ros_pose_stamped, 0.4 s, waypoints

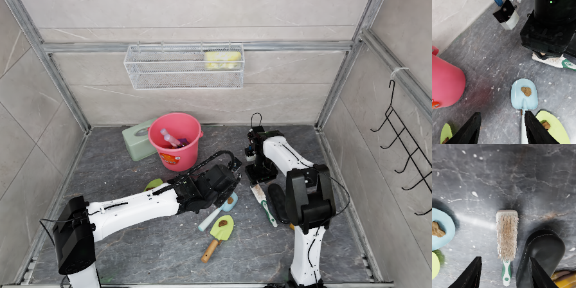R 372 -224 77, -1 0 -100, 32 -95 0, 47. L 307 -76 181, 67 -25 -70, -60 -73 -31, 48. Camera -129 -64 888, 65 0 -76, -1 -100 -1
right_pose: {position: {x: 0.3717, y: -0.2243, z: 0.0766}, orientation: {x: 0.986, y: 0.164, z: -0.003, w: 0.001}}
right_gripper: {position: 0.0474}
left_pose: {position: {x: 0.3069, y: -0.0758, z: 0.1811}, orientation: {x: -0.847, y: 0.364, z: -0.388, w: 0.017}}
left_gripper: {position: 0.0479}

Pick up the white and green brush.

right_pose: {position: {x: 0.3714, y: -0.2244, z: 0.0766}, orientation: {x: 0.986, y: 0.164, z: -0.003, w: 0.001}}
right_gripper: {position: 0.0484}
left_pose: {position: {x: 0.2435, y: -0.1371, z: 0.1366}, orientation: {x: -0.874, y: 0.192, z: -0.438, w: -0.085}}
left_gripper: {position: 0.0481}
